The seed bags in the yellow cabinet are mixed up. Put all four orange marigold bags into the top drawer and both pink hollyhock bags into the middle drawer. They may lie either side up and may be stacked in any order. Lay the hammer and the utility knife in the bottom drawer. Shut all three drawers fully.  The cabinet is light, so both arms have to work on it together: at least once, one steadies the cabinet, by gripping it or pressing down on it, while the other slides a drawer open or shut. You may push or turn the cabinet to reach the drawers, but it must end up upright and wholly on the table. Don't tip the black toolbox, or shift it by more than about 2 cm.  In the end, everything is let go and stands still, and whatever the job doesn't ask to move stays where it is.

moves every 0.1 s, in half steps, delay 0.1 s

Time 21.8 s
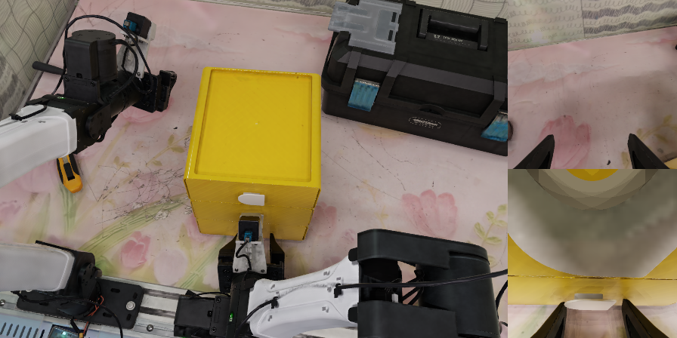C562 R504678313507545589600495495056 L459650383529552580593504464070

R483462584509480517500 L525402429456554527488
R485464583508480515500 L537400427459556525482
R484464579508478513500 L547408430461556524487
R484464578506478513500 L559436428470558525482
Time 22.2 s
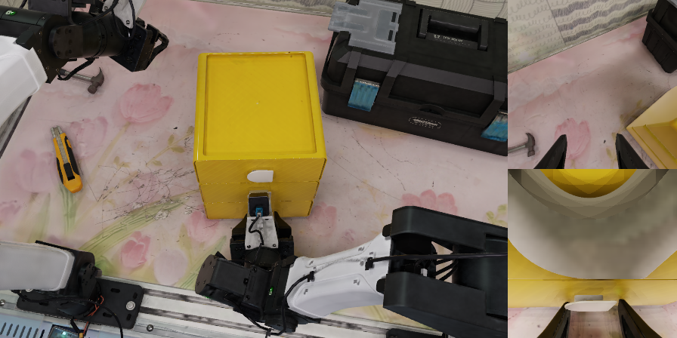C562 R507678322500545589600495503048 L463626380539564567581510443047

R484464578507476515500 L569454426480562526489
R484466578507476515500 L576474419484564525483
R484468578507476515500 L582478420487564522489
R492472576506482513500 L590482419489564520484
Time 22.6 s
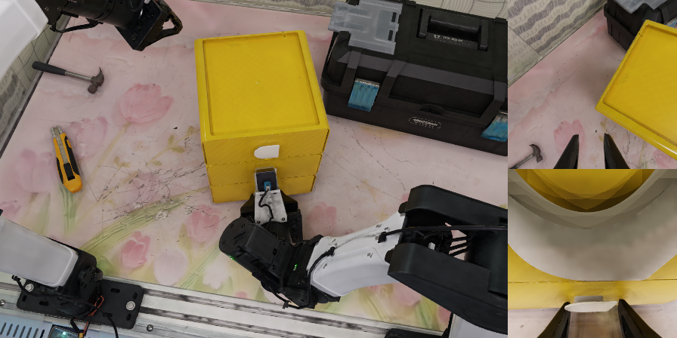C562 R509678334492546589599495512048 L475614373547574548558515420022

R500476577506486511500 L592484418489564520490
R497476555506490511500 L588480429493556517485
R494478535508492511500 L583478440496550513491
R489478520508494511500 L550488456495532509500
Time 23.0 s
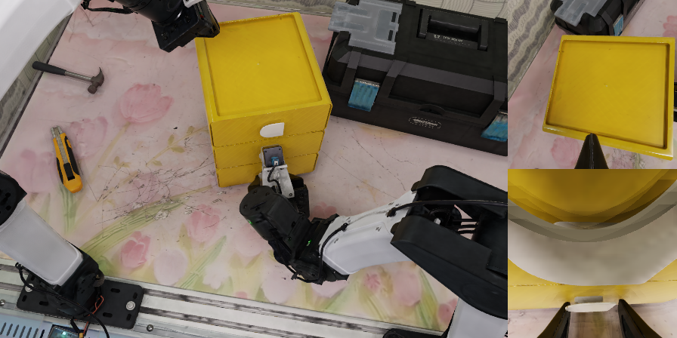C562 R511678343487547587598495517048 L491610364552579532529518406000

R488478514510496511500 L520494471495518505500
R486478514508498511500 L499500480494508503500
R488478514508498513500 L497496484496506501500
R486478514508498513500 L500494488
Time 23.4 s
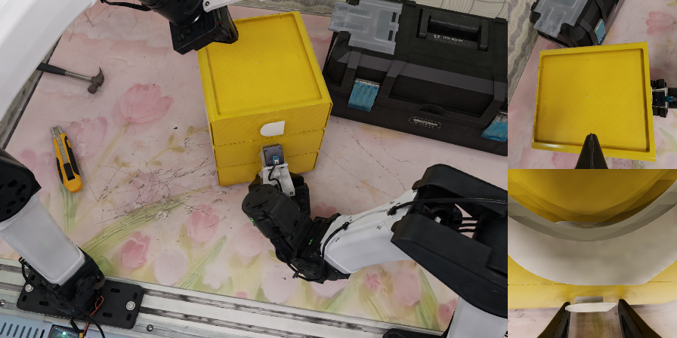C562 R511678343486547587598495518048 L496609361552581526519519404000

R488478512508498511500 L500494488
R487480510508500511500 L500494490
R487480508506500509500 L503498493
R487482508506500509500 L503498495
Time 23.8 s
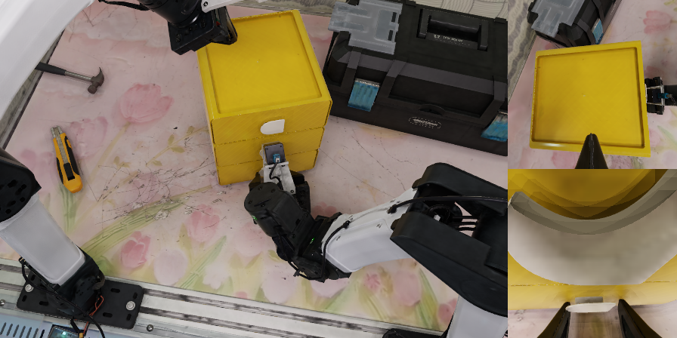C562 R511677344485546587598496519048 L496609360552582525518518403000

R489484506506500509500
R491484506505500507500
R493488505503500506500
R496492503
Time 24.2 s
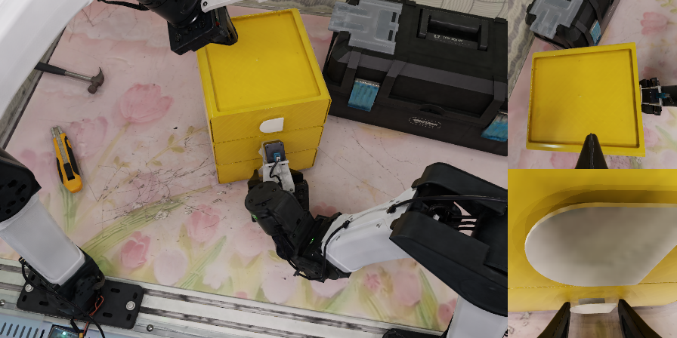C562 R510676345484544588598498519048 L496608359553581524517517403000

R498496500
R498496500
hold
hold
R498496500
hold
R498496500
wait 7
L524518512504496497500
L550536522507492495500
L556560519505494495500
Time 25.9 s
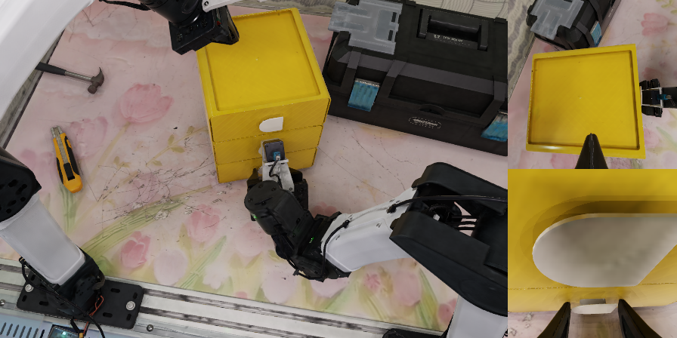C562 R510675345484544588598499519048 L497609360553581524518518403000

L553570512504496497500
L528558512504494497500
L511544508506494499500
L503528506506494497500
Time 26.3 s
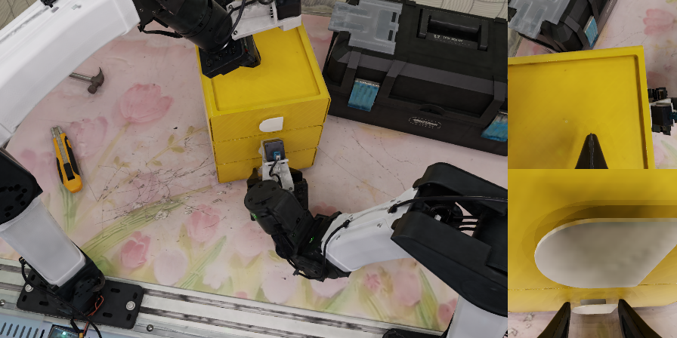C562 R510675345483544588598499519048 L504622361553582522517515403000

L498518502506496497500
L496510499506496497500
L493510495506496497500
R498498500502498500506 L491516493502496502500
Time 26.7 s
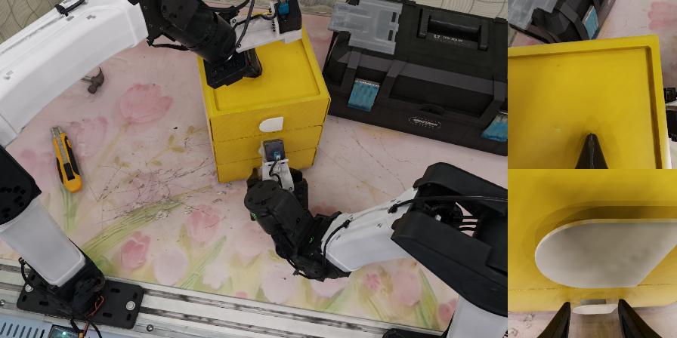C562 R510675345483544588598499519048 L505628361552583522518515403000

R498496500502496500506 L489524492499496506500
R499496504 L486536490494496511500
R501496508 L482550489490496514500
R501496508 L482550487490496514500
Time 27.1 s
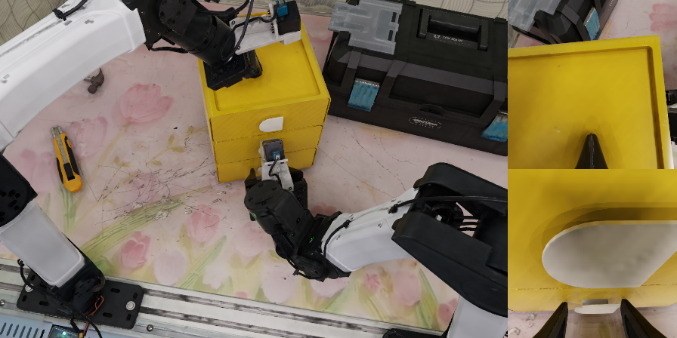C562 R509675345482544588598500520054 L505628362553581524519516403000

R501496508 L481548485490496514500
R501496508 L481548485488496514500
R501496508 L481548485488496516500
R501496508 L481548485488496516500
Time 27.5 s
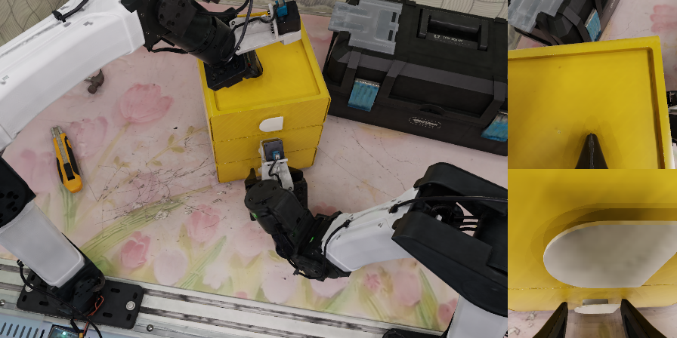C562 R509675345482544588598499520054 L505628362554581525519517403000

R501496506 L481548485488496516500
R501496506 L481548485488498516500
R501496506 L481548483488498516500
R501496506502500500473 L481548483488498516500
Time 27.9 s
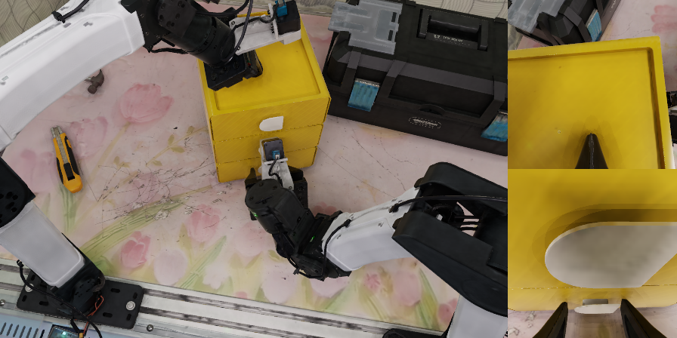C562 R509675345482544588598499520054 L505628362554580525519518403000

R501496506502500500473 L481548483486498516500
R499496504502500502485 L481548483486498516500
R499498504502500502489 L481546483486498516500
R499496504502500502489 L481546483486498516500
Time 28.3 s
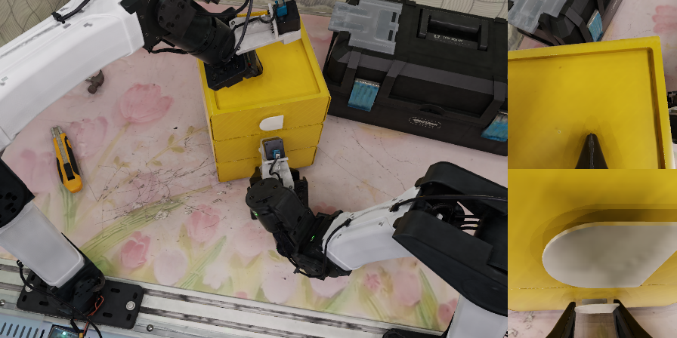C562 R510675346482544588598499520038 L505628362554580526519518404000

R499496504502500502489 L483546482486498516500
R498496502 L483546482486498516500
R499496504 L481546483486498516500
R499496504 L481546483486498516500
R499498504 L481546483486498516500
R498498502 L481546483486498516500
R499496504 L481546483486498516500
R499496504 L483546482486498516500
R505498483502502502490 L481546483486498516500
R514498461502504502490 L481546483486498516500
R521498440 L481546483486498516500
R529500426502506502490 L481546483486498516500
R528500425502508500490 L483546482486498514500
R528502425502508500490 L483546482486498514500
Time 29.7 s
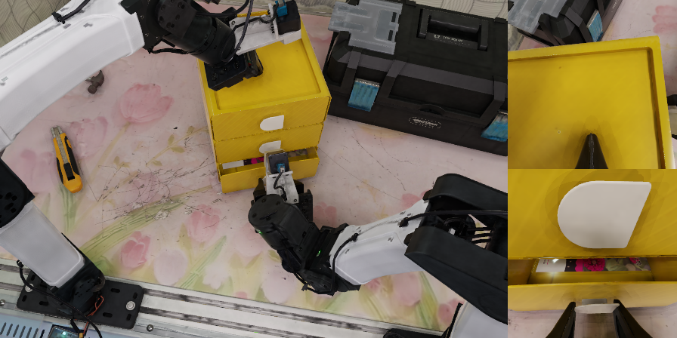C562 R512675338482544588598499521038 L505628362554580526519518404000

R530502424502508500490 L483546482486498514500
R532504422502508500490 L481546483486498514500
R532504424502508500490 L481546483486498514500
R534504424502508498490 L481546483486498514500
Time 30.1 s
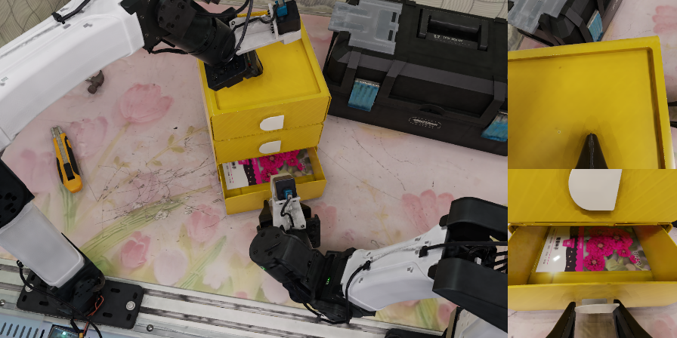C562 R514675327482544588598499520038 L505628362554580526519518404000

R535504426504508497490 L481546483486498516500
R537506425504510497490 L481546483486498516500
R539506425504508497490 L481546483486498516500
R541506427504508497490 L483546482486498514500
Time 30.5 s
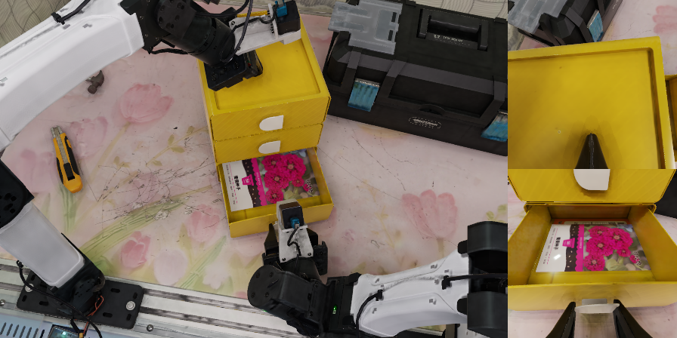C562 R516675317482544588598499520038 L505628362554580526520519404000

R531504428504504499490 L483546482486498514500
R519500430504500499490 L483546482486498514500
R514500451 L483546482486498514500
R512500472 L483546482486498514500
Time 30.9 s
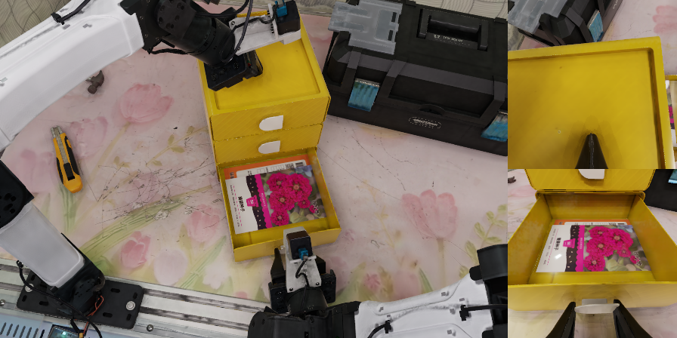C562 R518675305482543588598499520038 L505628362554580526520519404000

R508500485 L482520477489500510500
R507500491 L481494473495500505500
R507500493 L479462471493500507500
R505500493 L478430467493500507500
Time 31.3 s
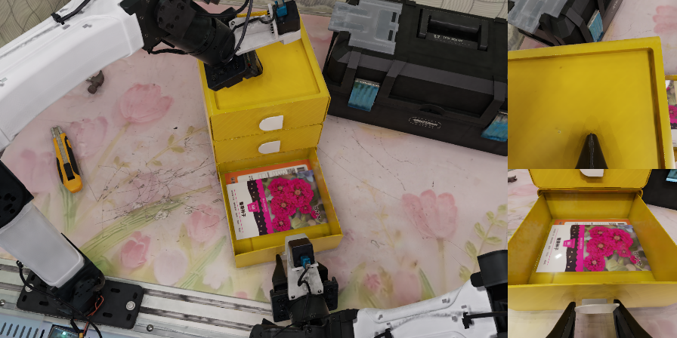C562 R519675303482544588598500520038 L505628362553580526519518404000

R505500495 L481422442497496505514
R506500497 L490426425502492498509
R504500499 L486458391504490497513
L482464377507488493505
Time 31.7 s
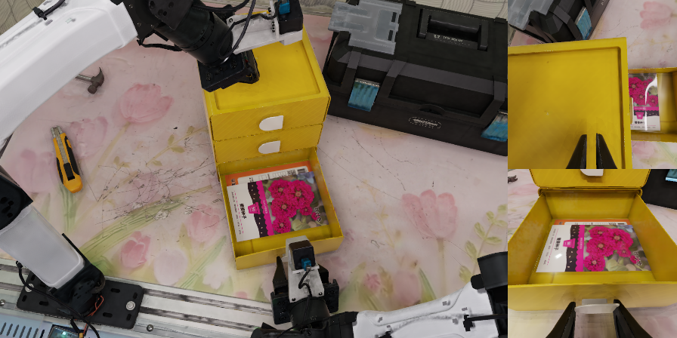C562 R519675303482544588598500520038 L503622355549584522519515403010

L485476373506490489513
L495482379507492483509
L506518410503494479507
L514548439500494476500
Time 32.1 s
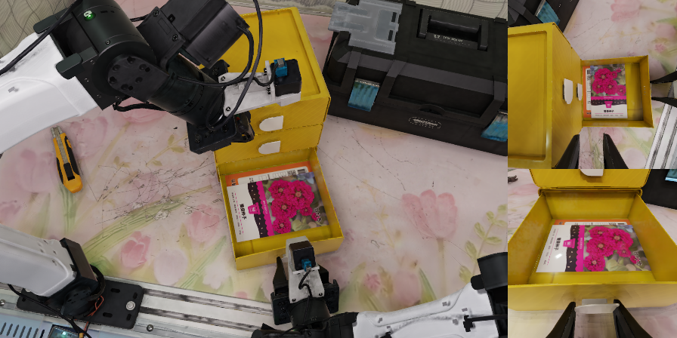C562 R519675302482543588598500520038 L501622331548585521517515403023

L522572472496492474500
L531578489496494472500
L538578494495496470500
L539576492495498468500
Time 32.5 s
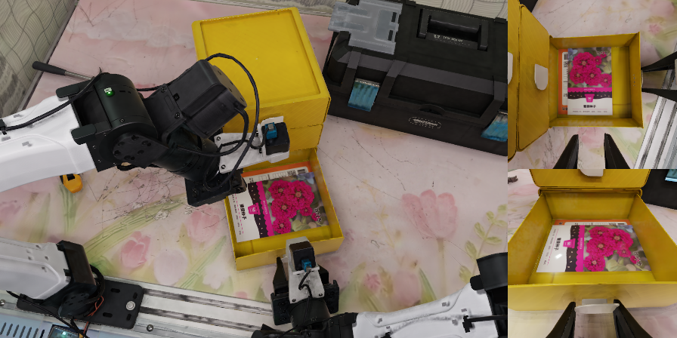C562 R519675302482543588598500520038 L498644320546587516518508402025

L531566493494498473500
L523556492494498477500
L529514501498500476500
L534486507502500475500
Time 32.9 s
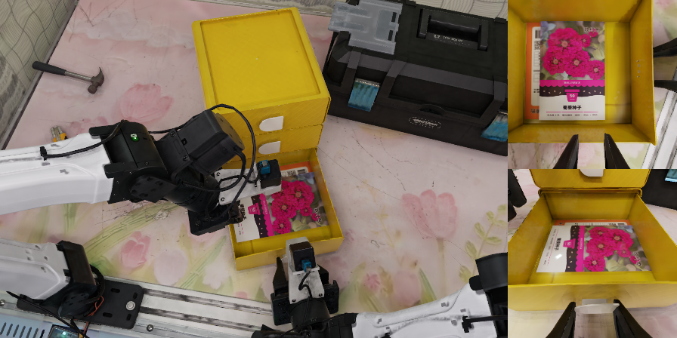C562 R519675302482543588598500520038 L497661317545589510519501402025

L536466512506500477500
L531468513505498479500
L524472510505498483500
L522472509503500483500
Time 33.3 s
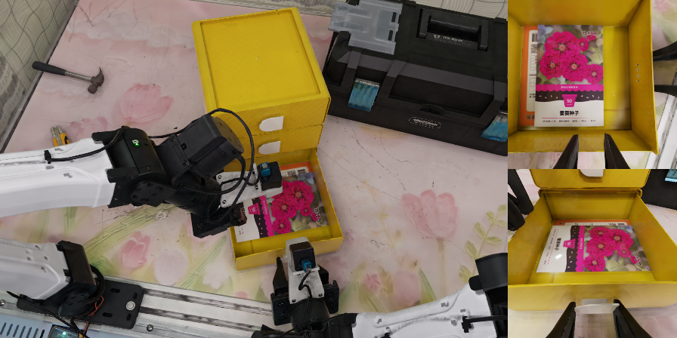C562 R519675302482543588598500520038 L499663316549587510519500402025

L517476507504500487500
L511480506502500489500
L507484505503500493500
L505490503
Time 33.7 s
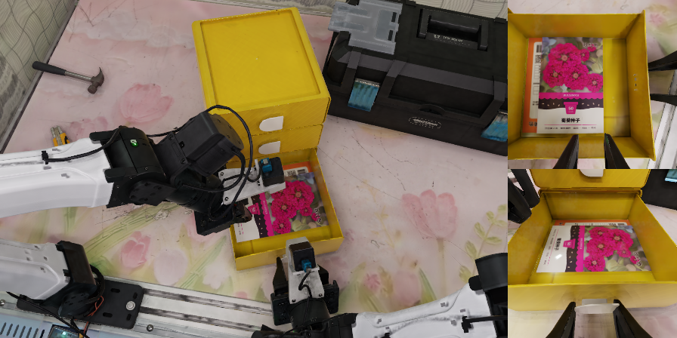C562 R519675302482543588598500520038 L501661317553584510519500402025

L502494502
hold
hold
hold
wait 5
